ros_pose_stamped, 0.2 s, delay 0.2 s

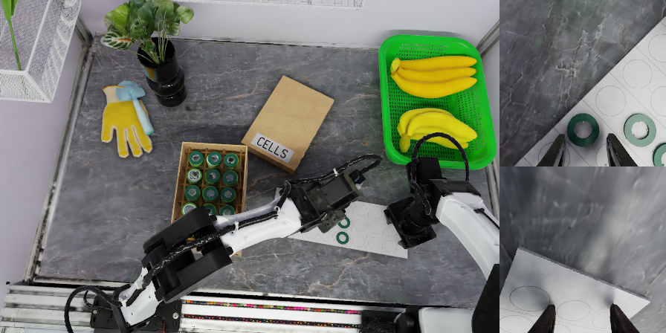R 217 -297 18, -9 0 -100, -91 -41 8, 49. L 270 -130 28, 30 -39 -87, -79 -62 1, 37. Camera 43 53 901, 34 2 -94, 6 -100 0
right_pose: {position: {x: 0.2166, y: -0.2971, z: 0.0182}, orientation: {x: 0.838, y: -0.544, z: -0.041, w: 0.024}}
right_gripper: {position: 0.0494}
left_pose: {position: {x: 0.2701, y: -0.1302, z: 0.0283}, orientation: {x: 0.870, y: -0.423, z: 0.226, w: 0.116}}
left_gripper: {position: 0.0374}

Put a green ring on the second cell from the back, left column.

right_pose: {position: {x: 0.2129, y: -0.2968, z: 0.0162}, orientation: {x: 0.836, y: -0.545, z: -0.047, w: 0.029}}
right_gripper: {position: 0.0498}
left_pose: {position: {x: 0.2740, y: -0.1331, z: 0.0275}, orientation: {x: 0.869, y: -0.423, z: 0.230, w: 0.116}}
left_gripper: {position: 0.0380}
